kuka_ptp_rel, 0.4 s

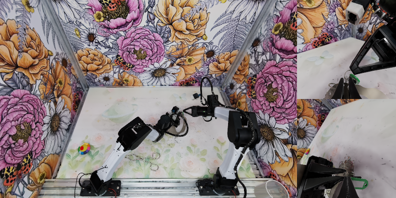R joints -4 113 66 -11 -60 -7, 429 -190 94, 34 84 -43, 53 -55 -65, 1. L joints -48 139 75 61 -3 -1, 422 -152 82, 70 -71 -6, -71 -71 1, 9. Camera -138 58 886, 65 0 -76, 0 -100 0

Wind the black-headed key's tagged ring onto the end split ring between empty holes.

R: PTP_REL {A1 0.04, A2 0.02, A3 0.13, A4 -0.13, A5 0.06, A6 0.44}
R: GRIP(0.0)
L: GRIP(9.4)
